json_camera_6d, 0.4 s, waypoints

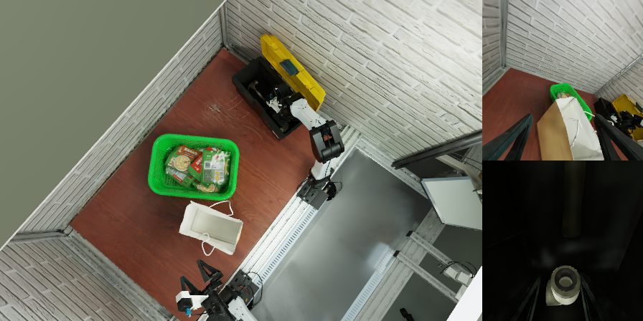R 182 -184 1463, -12 19 97, 78 -59 22, 55. L -155 354 1004, -60 -72 34, 63 -69 -36, 88. Camera 1443, 0 -17 -98
{"right": {"position": [0.182, -0.184, 1.463], "rotation": [-0.616, -0.784, 0.077, 0.778, -0.590, 0.216], "gripper": 0.055}, "left": {"position": [-0.155, 0.354, 1.004], "rotation": [-0.493, 0.004, -0.870, 0.627, -0.692, -0.359], "gripper": 0.088}}

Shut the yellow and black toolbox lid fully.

{"right": {"position": [0.205, -0.199, 1.349], "rotation": [-0.656, -0.739, -0.156, 0.753, -0.654, -0.069], "gripper": 0.056}, "left": {"position": [-0.155, 0.354, 1.004], "rotation": [-0.493, 0.004, -0.870, 0.627, -0.691, -0.359], "gripper": 0.088}}
